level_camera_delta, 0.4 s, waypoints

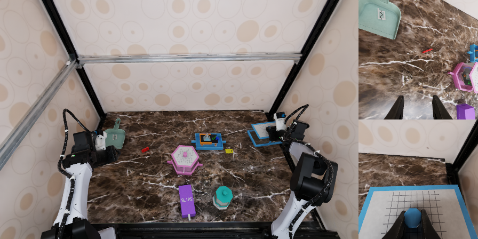R 494 774 635, -13 50 85, 99 2 15, 20. L -297 708 435, 22 77 60, 92 -36 12, 36. Camera 907, -1 74 67, 100 1 0

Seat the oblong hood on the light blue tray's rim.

R360438499500508500480 L500500500500500500501
